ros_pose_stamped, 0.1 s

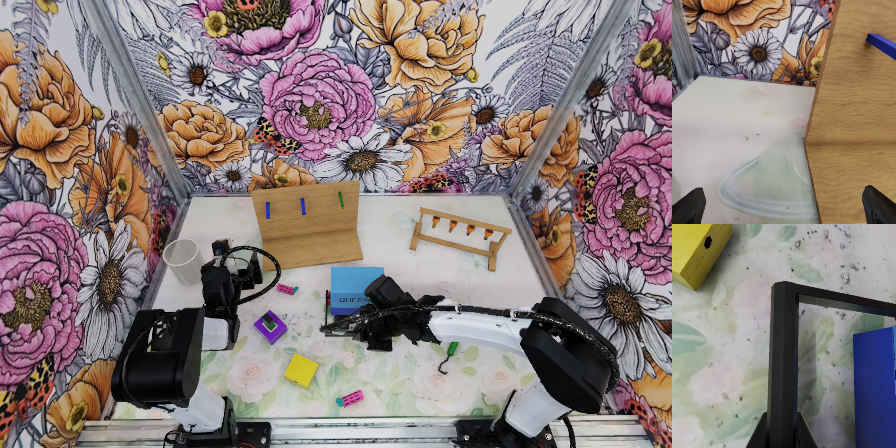R 216 8 52, 15 54 -83, 98 1 19, 14. L 397 319 120, 97 6 -24, 8 -99 7, 93. Camera -134 67 880, 65 -1 -76, -1 -100 0
right_pose: {position: {x: 0.2160, y: 0.0079, z: 0.0516}, orientation: {x: -0.654, y: -0.698, z: -0.260, w: 0.134}}
right_gripper: {position: 0.0140}
left_pose: {position: {x: 0.3975, y: 0.3193, z: 0.1205}, orientation: {x: 0.786, y: 0.053, z: 0.616, w: 0.006}}
left_gripper: {position: 0.0930}

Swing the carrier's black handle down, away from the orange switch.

right_pose: {position: {x: 0.2140, y: 0.0038, z: 0.0339}, orientation: {x: -0.666, y: -0.692, z: -0.250, w: 0.124}}
right_gripper: {position: 0.0120}
left_pose: {position: {x: 0.3975, y: 0.3193, z: 0.1205}, orientation: {x: 0.786, y: 0.053, z: 0.616, w: 0.005}}
